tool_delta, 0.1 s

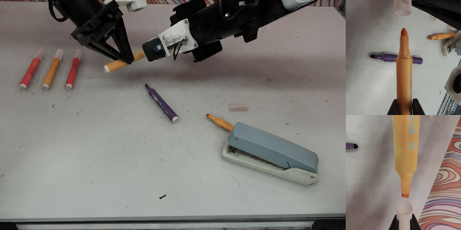R 12 316 518, -50 64 59, -42 -77 48, 14. L -79 312 449, 61 77 -18, 54 -57 -62, 14. Camera 411, 2 71 70, 100 -3 0

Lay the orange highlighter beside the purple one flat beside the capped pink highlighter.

R509500501500502499486 L499499501501500500486
